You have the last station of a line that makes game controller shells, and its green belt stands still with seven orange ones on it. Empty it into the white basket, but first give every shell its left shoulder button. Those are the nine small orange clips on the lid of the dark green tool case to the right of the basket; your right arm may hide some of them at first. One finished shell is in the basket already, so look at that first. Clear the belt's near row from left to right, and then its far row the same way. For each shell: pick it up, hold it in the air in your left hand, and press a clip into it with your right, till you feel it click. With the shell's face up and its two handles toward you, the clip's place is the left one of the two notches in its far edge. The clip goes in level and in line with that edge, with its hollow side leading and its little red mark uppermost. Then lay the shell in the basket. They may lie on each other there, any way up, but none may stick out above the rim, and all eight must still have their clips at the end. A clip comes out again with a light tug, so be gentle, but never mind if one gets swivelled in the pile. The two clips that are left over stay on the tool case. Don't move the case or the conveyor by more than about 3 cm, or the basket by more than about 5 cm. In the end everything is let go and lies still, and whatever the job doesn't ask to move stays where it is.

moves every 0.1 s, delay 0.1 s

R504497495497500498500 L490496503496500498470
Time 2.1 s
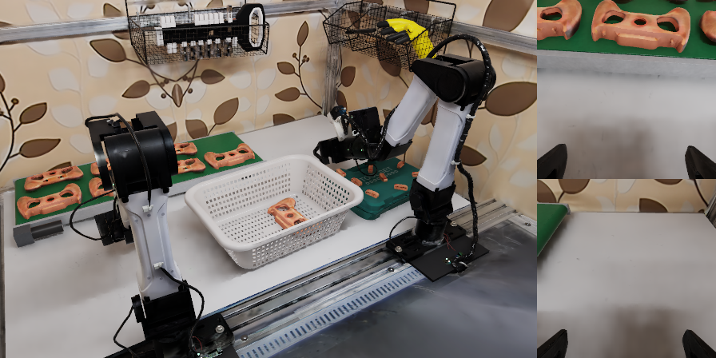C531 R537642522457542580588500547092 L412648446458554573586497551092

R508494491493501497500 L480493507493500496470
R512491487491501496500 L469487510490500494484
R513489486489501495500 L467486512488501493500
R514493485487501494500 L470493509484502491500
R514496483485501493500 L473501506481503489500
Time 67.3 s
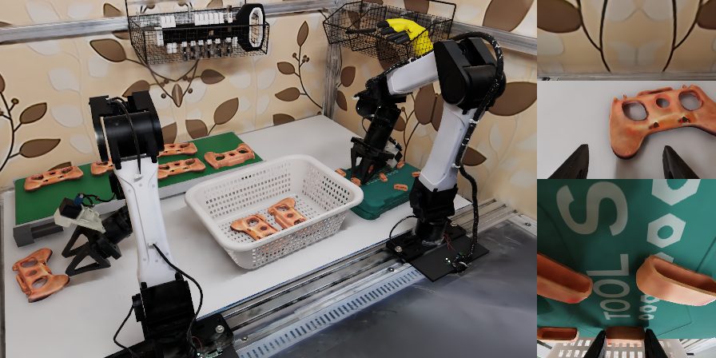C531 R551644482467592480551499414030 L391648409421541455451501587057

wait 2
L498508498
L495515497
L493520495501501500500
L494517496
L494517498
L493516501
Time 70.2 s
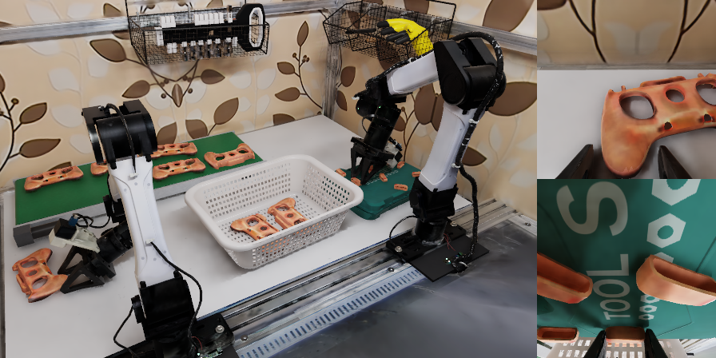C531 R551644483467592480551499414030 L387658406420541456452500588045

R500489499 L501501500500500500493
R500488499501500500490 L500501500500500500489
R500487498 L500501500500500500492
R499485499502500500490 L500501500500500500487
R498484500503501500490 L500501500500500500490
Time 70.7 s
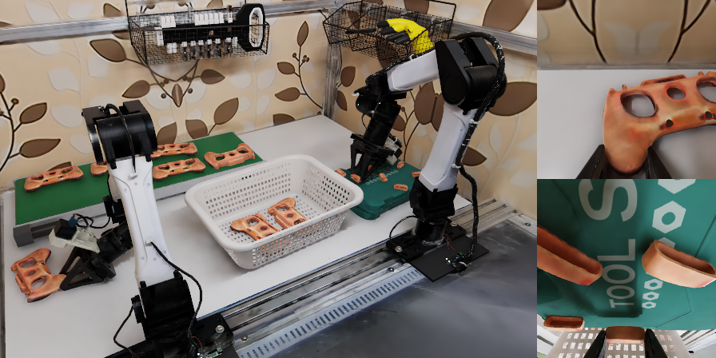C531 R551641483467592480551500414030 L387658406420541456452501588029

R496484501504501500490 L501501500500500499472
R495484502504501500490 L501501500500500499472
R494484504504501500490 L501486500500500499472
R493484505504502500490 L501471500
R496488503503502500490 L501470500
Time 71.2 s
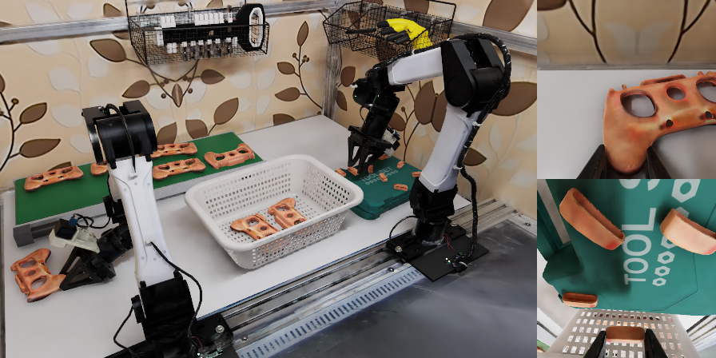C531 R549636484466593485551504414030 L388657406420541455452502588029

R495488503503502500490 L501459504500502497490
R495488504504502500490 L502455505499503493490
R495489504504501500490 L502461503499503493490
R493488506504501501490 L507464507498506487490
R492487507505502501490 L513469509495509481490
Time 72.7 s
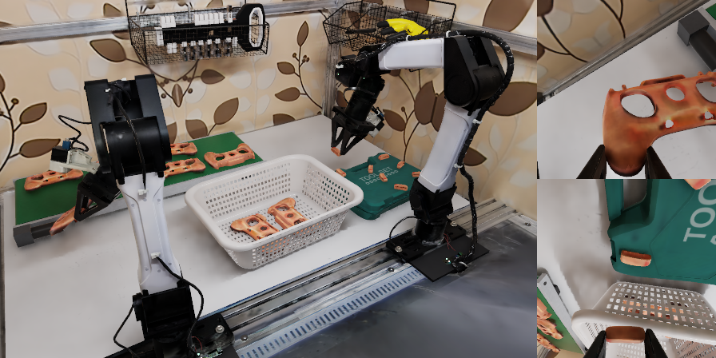C531 R537626491465594496551515416030 L400626423437574475497530595029

R485492512504501501490 L532478523500523479490
R485492513504501501490 L533479523501524480490
R484492513504501501490 L533480524501525481490
R484493512504501501490 L533480524502525481490
R484493511503500502490 L533479526503526482490
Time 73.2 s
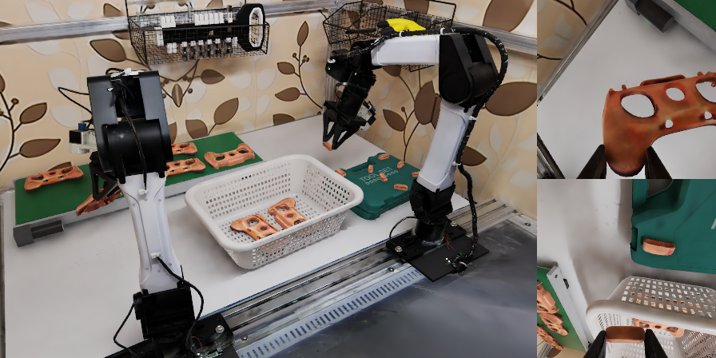C531 R532623493465594498552518417030 L409620432450586488529530591029

R484494512503500502490 L532481526503526482490
R483494512503500502490 L533482526504527483490
R482494511503500502490 L533484527504527484490
R482493511503500502490 L533486527504528484490
R482494511503500502490 L533486528505528485490
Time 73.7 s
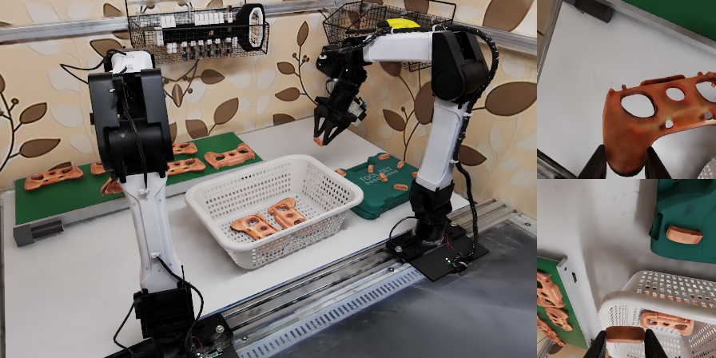C531 R526621496464593499553520418030 L417614440464593502559521578028

R482494511503500502490 L533485528506528486490
R482495510502499502490 L533483529507529486490
R482495510502499502490 L533482530508529487490
R482495510501499503490 L533482530508529487490
R482495509501499503490 L534482529509529488490
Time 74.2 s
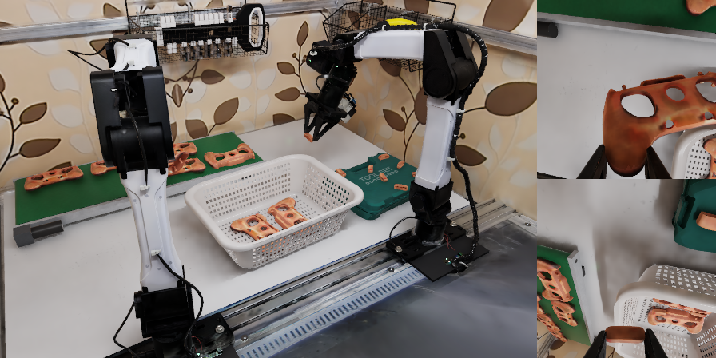C531 R520620499462593499555522419030 L425610449480597513583509556028

R482495508500499503490 L534482529510530488490
R481495508500498503490 L534481529511530489490
R481495507499498503490 L534480529512530489490
R482495505498498503490 L535480530513530490490
R482496504498497503490 L536479530514530490490
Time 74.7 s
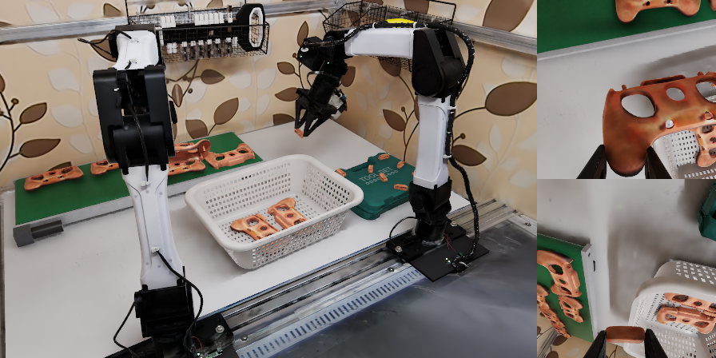C531 R514618502461592500556524421030 L433607457495597524596498527028

R482496503497497503490 L536479530515530490490
R481496503497497503490 L535478531516530490490
R481497503497497503490 L535478532517530491490
R481497503497496503490 L536477534519530491490
R481497502496496503490 L537477534520530491490
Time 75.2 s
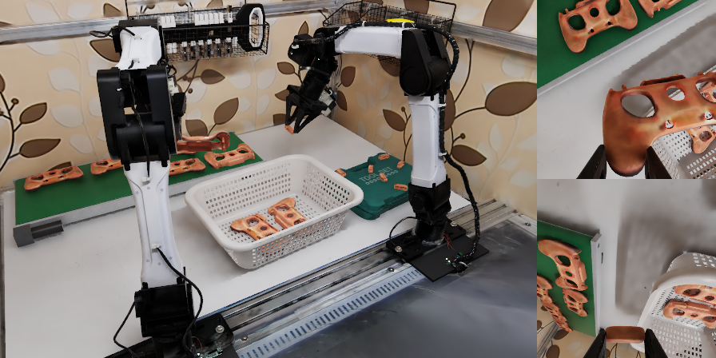C531 R508617504459591497558523422030 L441604465512594531599489495028

R481497502496496503490 L537476534521529491490
R482497501496496503490 L536476534521529492490
R482497501496495503490 L537475534522529492490
R482497500496495503490 L537476534523529492490
R482498500496495503490 L538477533524529492490
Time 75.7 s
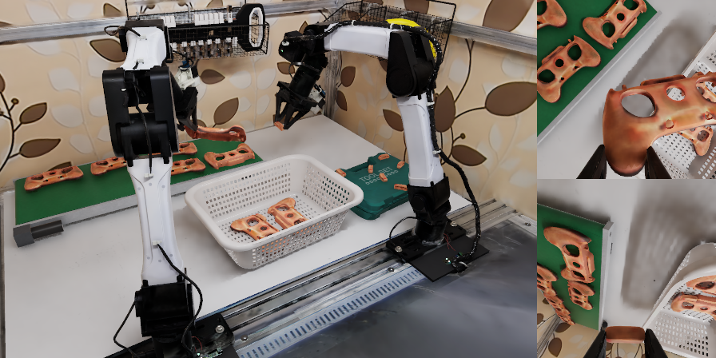C531 R501615507456590493559523423030 L449602474527589538592487464028

R482499498496494503490 L537478533524529492490
R482498498496494504490 L538479533525529492490
R482499497496494504490 L537481533526529492490
R483499496496495503490 L537484531527529492490
R484499494496495503490 L535489528527529492490
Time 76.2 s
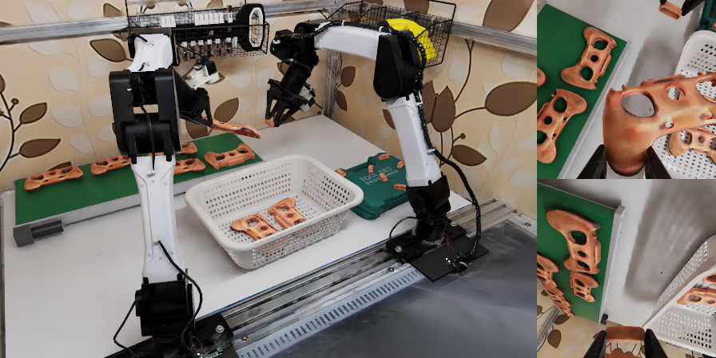C531 R495614508454588488562522425030 L457603483543580542577492437028

R484499493496496502490 L534496525527528492490
R489500494497497502490 L528495518521522492490
R490500494498498502490 L524496515521520492490
R491500495 L521493513521519492490
R491500495 L520494510521519493490
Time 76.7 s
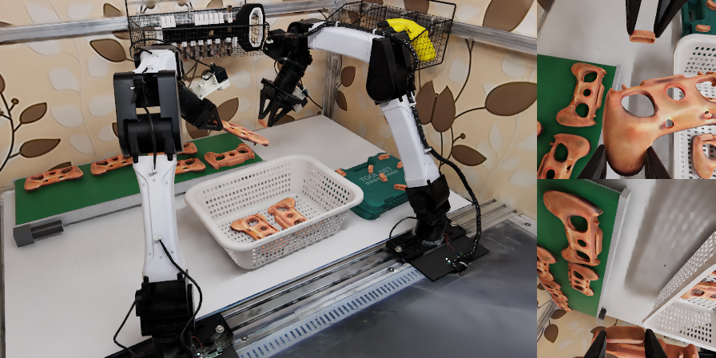C531 R491613506453587485564522426030 L463609489555571544560502420028

R492500496 L518487509518516493490
R493501497 L517485509517513493490
R493501498 L516486507515511493490
R493501498 L515490506513510493490
R493501497 L514490505512510493490
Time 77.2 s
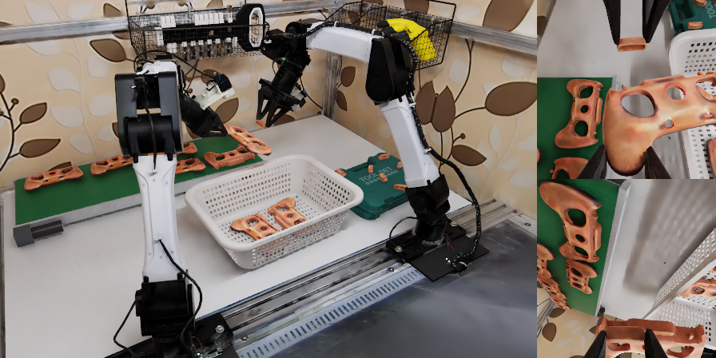C531 R490613505453587485564522427030 L465613491561566544551510414028

R493501497 L514487506512510493490
R493502498 L513489505512509493490
R494501498 L512489504510508493490
R495502499 L512488504508507493490
R495502500 L511483504508506493490
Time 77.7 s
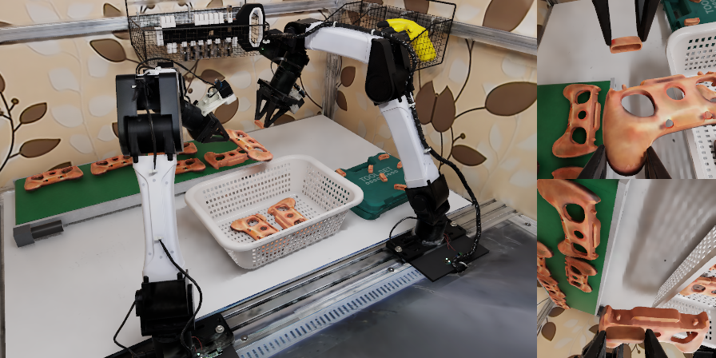C531 R489613504453587484565522427030 L466616491563564544546514412028

R496502500 L510482504508505493490
R496502500 L510482504507505493490
R496502500 L510483504507505493490
R497501500 L509484502506505494490
R498499500 L508487502505504495490
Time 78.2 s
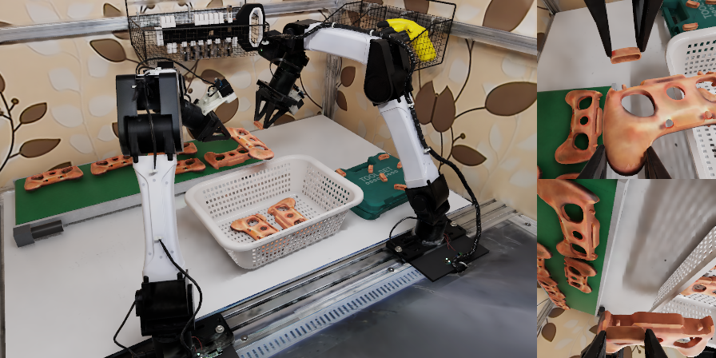C531 R488613504453587483564521426030 L467614492566561544545516412028

R499499500 L506490501503503497490
L503493501502501498490
L502495500
L501497500
L500498500
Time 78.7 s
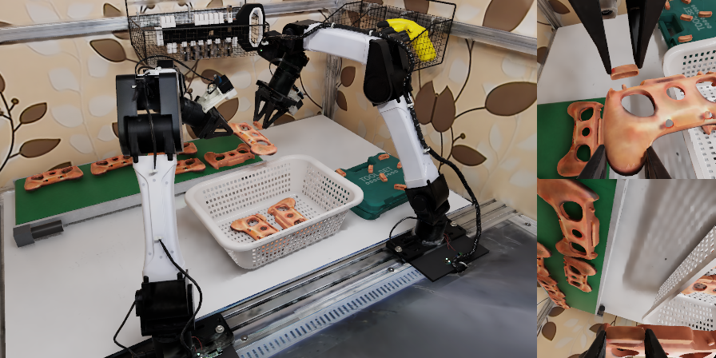C531 R488613504453587483564520426030 L469612492570556545543517411028

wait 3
R496498498500497501490
R493496496500495501490
R493497494500495501490
R496501492499495499490
R498502491499496499490
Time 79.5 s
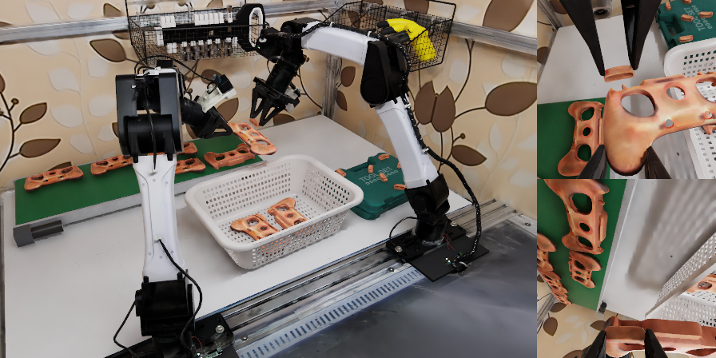C531 R486612504451586483565523428030 L469612492569556545543517411028

R497502492499497499490
R494498490499497501490 L502499500500501500490
R490496487498496503490 L503499500
R482490477496493507490 L509498502502503499490
R474485468493491511490 L515498504504504499490
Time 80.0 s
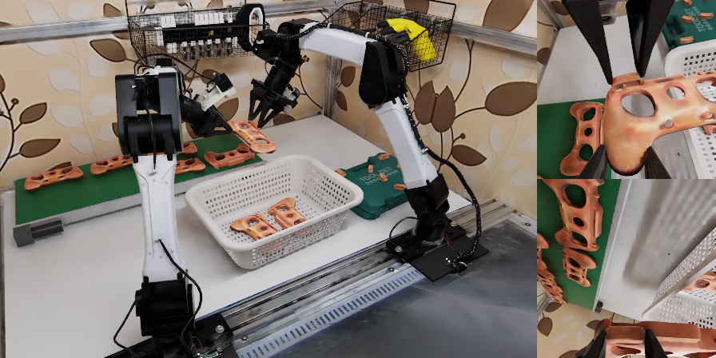C531 R485612502452586482567522429030 L469611493569556545543518412028

R474485468493491512490 L515498504504504499490
R467479458490488516490 L521497506506506498490
R460472447487484520490 L528495507508508497490
R463473450488485519490 L527495507507507497490
R464473451488485519490 L526495507508507497490
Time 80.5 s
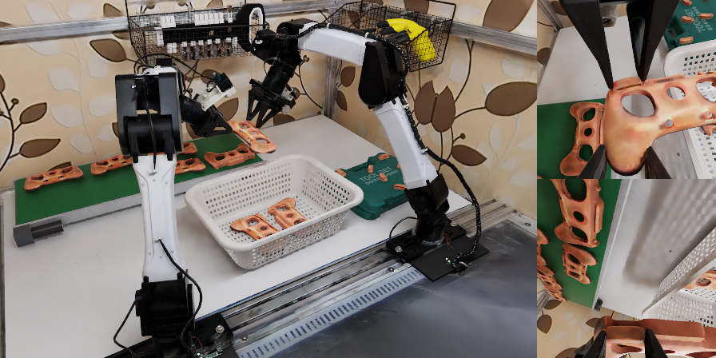C531 R483612501452586481567522429030 L469611493569556545543517412028

R464473451488485519490 L526495507508507497490
R464473451488485519490 L526495507508507497490
R464473451487486519490 L526495507508507498490
R471480461490489515490 L520497506506506498490
R477484469492491512490 L516498505505505499490
R481488475494493509490 L512499504504504499490
R482489476494493509490 L512499503504504499490
R485492480495494507490 L510500503503503499490
R488494484496495505490 L507500502502502500490
R490495486497496504490 L506501501
R492497489497497503490 L504501501
R494498491498498502490 L503502501501501500490
R496499493 L502502500
R497500495499499500490 L501502500500501501490
R499501497 L500503499
R500502497499500499490 L499502499500500501490
R499502497 L499503499
R499502497 L499503499
R499502497 L499503499
R499502497 L500503499
R499502497 L500503499
R499502497 L499503499
R499502497 L499503499
R500501498 L500502499
R500500498 L500501500
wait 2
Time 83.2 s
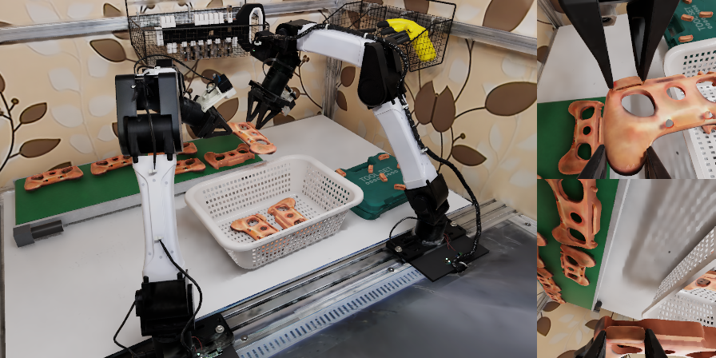C531 R483613501453586481567521429030 L468612492569557545543517412028

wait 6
R499498499500499501529
R499499499500499501529
R499499499500499501525
R502501503
R504501507
R504501507
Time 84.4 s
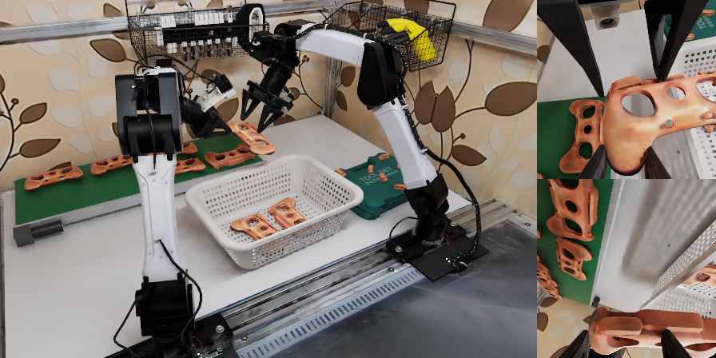C531 R482612499452585479568521430057 L468612492569557545544517412028

R517499511503501498500
R529498514505500497500
R541500505507499496500 L500500493
R547500492509497495500 L499501486499500499490
R545496481511495496500 L499502480
R527491487511495499500 L499498484
